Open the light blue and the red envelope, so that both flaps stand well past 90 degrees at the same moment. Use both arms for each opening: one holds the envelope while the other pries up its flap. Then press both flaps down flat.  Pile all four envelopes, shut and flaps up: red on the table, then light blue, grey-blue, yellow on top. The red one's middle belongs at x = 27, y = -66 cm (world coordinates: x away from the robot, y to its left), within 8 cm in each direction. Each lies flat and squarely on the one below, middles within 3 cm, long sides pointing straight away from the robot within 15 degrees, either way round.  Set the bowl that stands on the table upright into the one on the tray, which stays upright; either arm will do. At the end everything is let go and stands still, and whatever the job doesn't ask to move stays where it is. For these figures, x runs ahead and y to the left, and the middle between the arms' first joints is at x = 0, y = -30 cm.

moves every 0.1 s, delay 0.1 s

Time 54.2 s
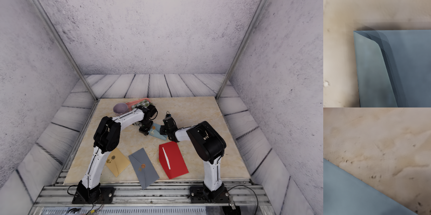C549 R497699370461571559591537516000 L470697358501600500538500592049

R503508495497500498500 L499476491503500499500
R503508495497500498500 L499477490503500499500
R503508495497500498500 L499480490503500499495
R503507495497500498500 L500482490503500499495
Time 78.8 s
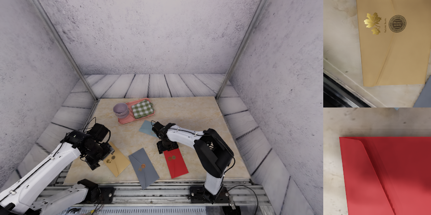C549 R506693324498600501595501530072 L420667299502600500567498574072

R501526493498501498500
R502523492497501498500
R502523492497501498500
R501523493497500498500
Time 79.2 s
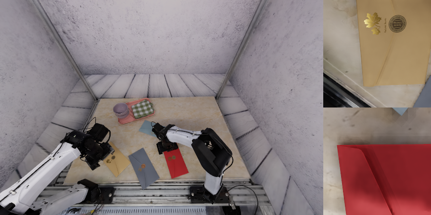C549 R505696324497600502596502530072 L420667299502600500567498574072

R502525492497500497500
R502524492497500497500
R503521491497500497500
R503517491497500498500
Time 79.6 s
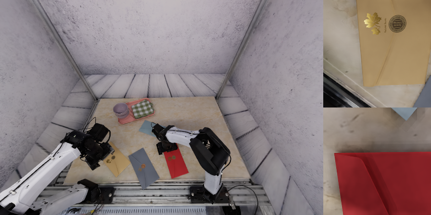C549 R505698325497600502596502529072 L420667299502600500567498574072

R503516491497500497495
R503515491497500497495
R503515491497500497491
R503513492497500498491
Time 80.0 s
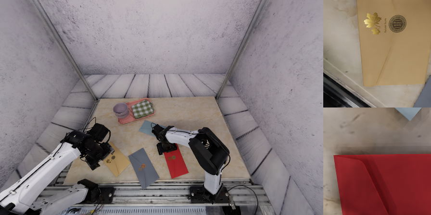C549 R505700324498600502596501529067 L420667299502600500567498574072

R503510494497500498491
R503510494497500499491
R503510494497500499491
R503510493497500499491
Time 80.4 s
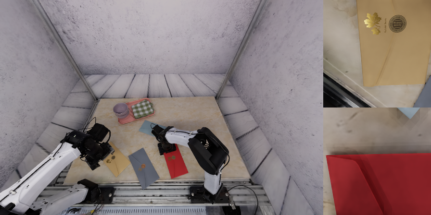C549 R505700324499600502596501529054 L420667299502600500567499574072

R503510493497500499491
R503510494497500499491
R504510494496501498491
R505510494496501498491
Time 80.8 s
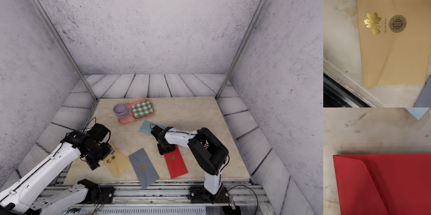C549 R504700324498600503595501530044 L420667299502600500567499574072

R506510494496501498491
R507510494496501498492
R507510494496501498495
R507510494496501498495
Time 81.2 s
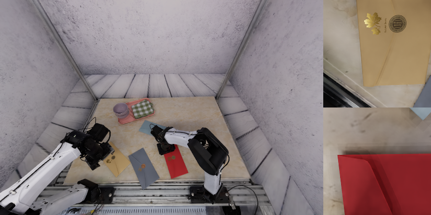C549 R504700324498600503595501531040 L420667299502600500567499574072

R507510494496501498506
R507510494496501498500
R507510494496501498500
R507510494496501498500
R507510494496501498500
R507510494496501498500
R507510494496501498500
R507510494496501498500
R507510494496501498500
R507510494496501498500
R507510494496501498500
R507510494496501498500
R507510494496501498500
R507504494496501498500
R507498494496501498500
R507486494496501498500
R507475494496501498500
R521465501496503498500
R531456511499504500500
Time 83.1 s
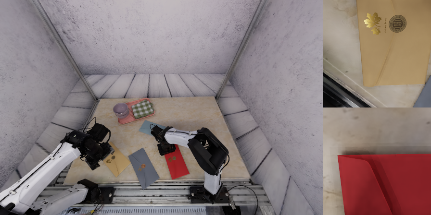C549 R506699322500600499595500530040 L420667299502600500567499574072

R539460520501506502500
R540468521502504502500
R539479519502502501500
R528486511
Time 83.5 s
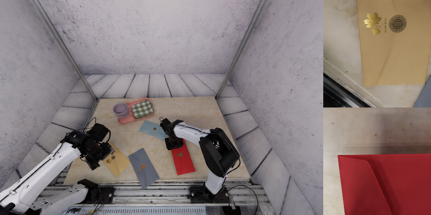C549 R518692327500600498598500520040 L420667299502600500567499574072

R530488510501499501500
R533487513502500501500
R539487517502501501500
R530486514
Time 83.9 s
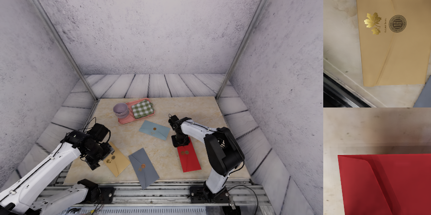C549 R528692331500600497599500515040 L420667299502600500567499574072

R529487513503499501500
R531487514503500501500
R538487517503501501500
R531487514503501501500
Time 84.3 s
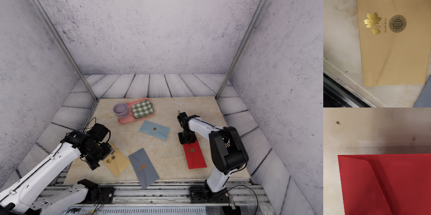C549 R539692335500600496599501511040 L420667299502600500567499574072

R529487515503499501500
R530487518503499500500
R537487522504501500500
R529488520503500500500
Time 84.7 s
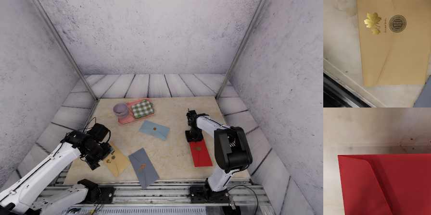C549 R550691338499600497600501505040 L420667299502600500567499574072

R526494517502499500500
R524498516502499500500
R524499517
R524498518503500500500
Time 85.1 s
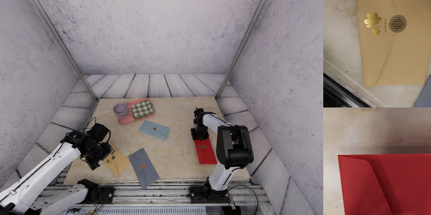C549 R559692341499600496600501502040 L420667299502600500567499574072

R517495518504499500500
R510497516505498500500
R506499513505497500500
R503501512504497500500
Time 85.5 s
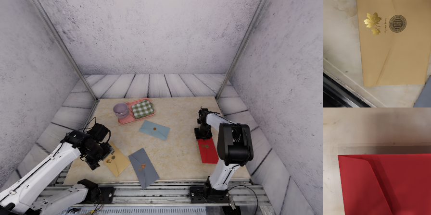C549 R564694343499600496600501500040 L420667299502600500567499574072

R503503509503498499500
R503505507
R504505506
R504504504
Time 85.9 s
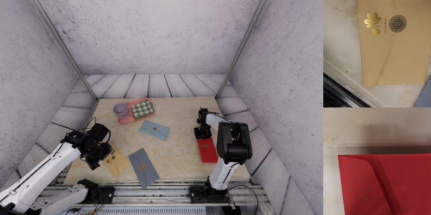C549 R564696345499600498600501500040 L420667299502600500567499574072

R504501504
R504498504
R504497504
R504497503
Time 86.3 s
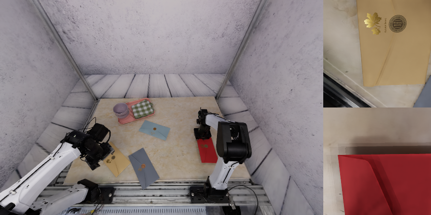C549 R564698345499600498600501500040 L420667299502600500567499574072

R504497503
R503497502
R502497502
R501497502
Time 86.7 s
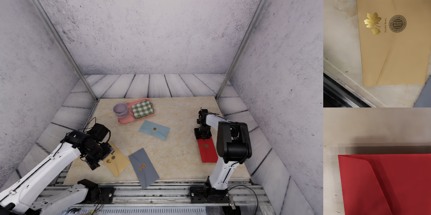C549 R565698345499600498600501501040 L420667299502600500567499574072

R500497502
R500497502
R500497502
R500497502
R500497502
R500497502
R500497502
R500497502
R500500502
R500503502
R500506502
R500508501
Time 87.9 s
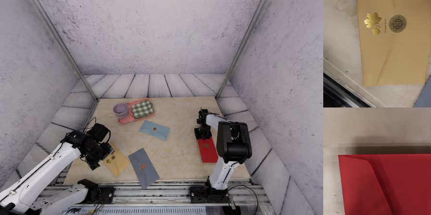C549 R565698345500600499600500502040 L420667299502600500567499574072

R500508500
R500508498
R500508496498500501514
R500508495498500501514
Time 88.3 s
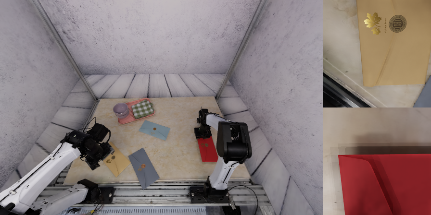C549 R566698347500600501600500502042 L420667299502600500567499574072

R499508495498500501509
R498508495
R498507495
R498505497
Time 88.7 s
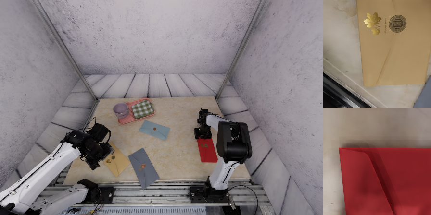C549 R566698346500600501600500501053 L420667299502600500567499574072

R498494498
R499483499
R491469500500496500500
R484455503501493500500
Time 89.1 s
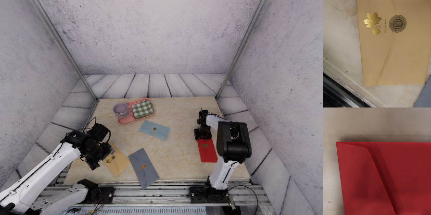C549 R566699345500600498600500501053 L420667299502600500567499574072

R463453506503483501520
R445456506504475502520
R433465502503469502511
R431471501502467503500
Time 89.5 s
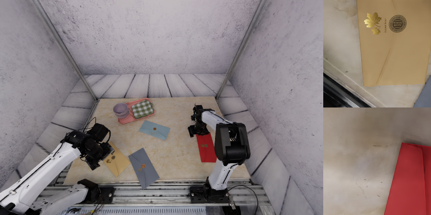C549 R554689348500600500598500519072 L420667299502600500567499574072

R432472503503467503500
R432473505504467503500
R432477504503467502500
R432481502502467501500
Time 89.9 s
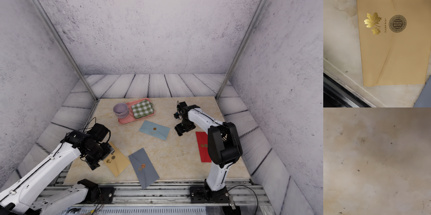C549 R531682351497600504585500553072 L420667299502600500567499574072

R432482502502467500500
R432481502502467500500
R436481502502468499500
R441482500502469499500
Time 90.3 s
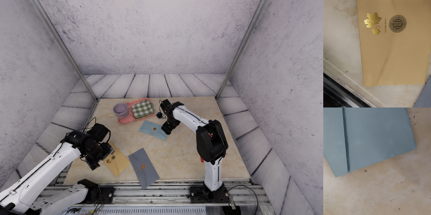C549 R508677355495600507562498579072 L420667299502600500567499574072

R455486498502475498500
R465488497501479498500
R482491497500487497500
R493493498500493498500
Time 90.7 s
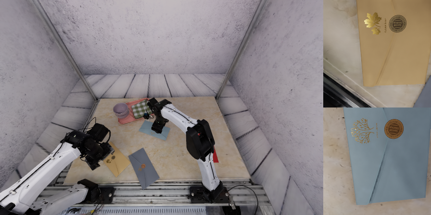C549 R491674356493599508539495592072 L420667299502600500567499574072

R500495497499497498500
R501495497
R499495499
R499495500
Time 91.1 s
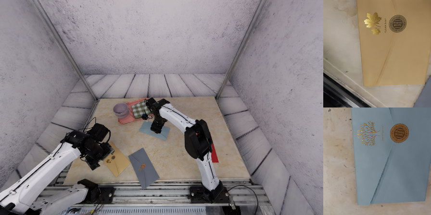C549 R491674355494600507536496593072 L420667299502600500567499574072

R498496500
R499498499
hold
hold
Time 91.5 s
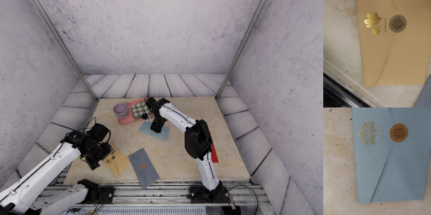C549 R490673356494600507535496593072 L420667299502600500567499574072

hold
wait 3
R498515501499500499500
R496530502497500498500
R496529502497500498500
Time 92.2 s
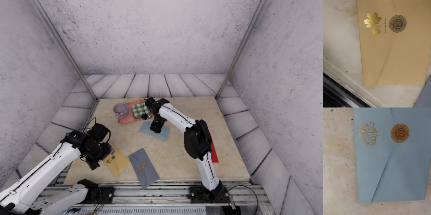C549 R490674355494600506535496594072 L420667299502600500567499574072

R496537502496501497500
R496538501497501497500
R496539501497501497500
R496538500497501498500
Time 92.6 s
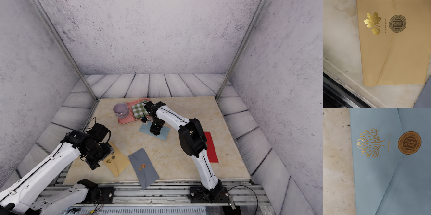C549 R489684356498600502534499594072 L420667299502600500567499574072

R498533500497502498500
R499525500
R500521500
R500518499
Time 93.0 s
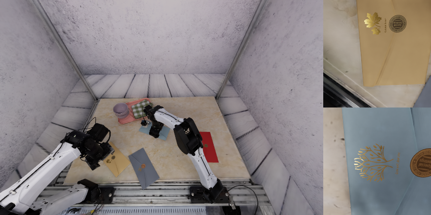C549 R488693357500600499534501594072 L420667299502600500567499574072

R501517499
R501515498
R501515498
R502515497
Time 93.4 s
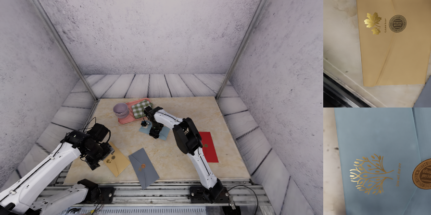C549 R487696357500600500534500594072 L420667299502600500567499574072

R502516497
R502517497
R502514497
R503511497
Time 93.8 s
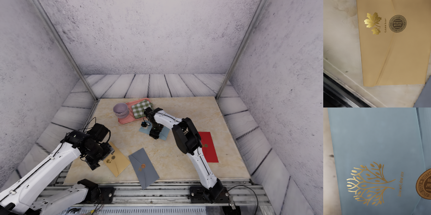C549 R487699357500600500534500594072 L420667299502600500567499574072

R503508497
R502507497499502500495
R503507496499502500495
R503507496499502499491
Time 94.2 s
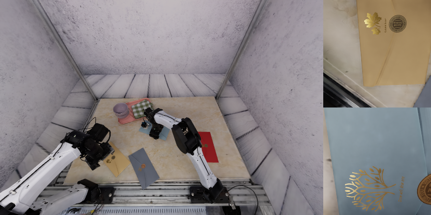C549 R487700357500600500534500594070 L420667299502600500567499574072

R503506496499502499491
R503506497499501499491
R504506498499501499491
R504506498499501499491
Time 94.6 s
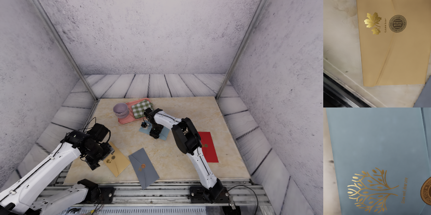C549 R487700357499600500535500594057 L420667299502600500567499574072

R504506497499501499491
R504506497499501499491
R504506497498501499491
R504506497498501499491
